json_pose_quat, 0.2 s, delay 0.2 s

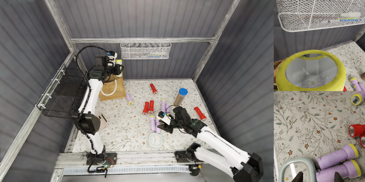R 178 -99 159, 27 70 -66, 92 -40 -6, 38. L 519 167 383, 75 -52 -40, -46 -85 25, 34. Camera -120 57 903, 62 -1 -78, -2 -100 -1
{"right": {"position": [0.178, -0.099, 0.159], "rotation": [0.247, -0.768, -0.489, -0.330], "gripper": 0.038}, "left": {"position": [0.519, 0.167, 0.383], "rotation": [0.234, 0.826, -0.138, 0.494], "gripper": 0.034}}

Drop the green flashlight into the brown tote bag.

{"right": {"position": [0.118, -0.134, 0.122], "rotation": [0.192, -0.770, -0.560, -0.237]}, "left": {"position": [0.550, 0.231, 0.366], "rotation": [0.128, 0.864, -0.085, 0.479], "gripper": 0.000}}
